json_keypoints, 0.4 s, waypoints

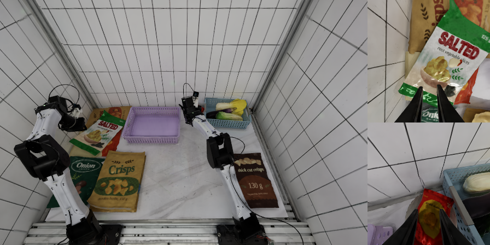R 674 -136 99, 84 -23 -48, -28 -96 -4, 42. L 480 518 120, 33 7 -94, 12 -99 -3, 22. Camera -54 -65 801, 65 0 -76, 0 -100 0
{"right": {"points": [573.1, -109.0, 156.8, 683.2, -106.4, 100.0, 665.7, -166.0, 97.4]}, "left": {"points": [440.0, 509.8, 232.7, 482.4, 497.7, 119.1, 477.5, 539.0, 120.5]}}

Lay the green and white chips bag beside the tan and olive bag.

{"right": {"points": [572.5, -110.7, 158.5, 682.2, -108.8, 101.0, 664.7, -167.8, 98.7]}, "left": {"points": [443.0, 514.1, 208.9, 481.6, 497.0, 94.7, 477.9, 537.5, 94.6]}}
